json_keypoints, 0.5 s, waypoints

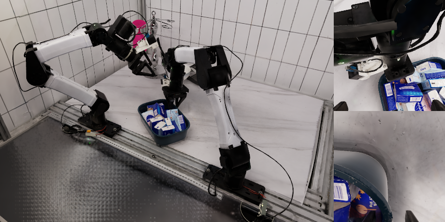R 231 62 60, -8 4 -100, 84 -53 -9, 30. L 178 145 244, 49 -58 -65, -76 -65 -1, 90. Camera -589 -391 718, 69 41 -59, 52 -86 1
{"right": {"points": [240.4, 56.9, 179.2, 209.3, 75.2, 62.0, 251.8, 48.6, 57.4]}, "left": {"points": [118.9, 214.0, 321.9, 136.4, 109.3, 243.5, 220.0, 180.1, 244.2]}}

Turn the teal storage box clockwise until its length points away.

{"right": {"points": [240.0, 58.4, 174.3, 209.9, 77.4, 57.0, 251.6, 50.4, 52.5]}, "left": {"points": [118.9, 214.1, 321.8, 136.4, 109.4, 243.4, 220.0, 180.2, 244.1]}}
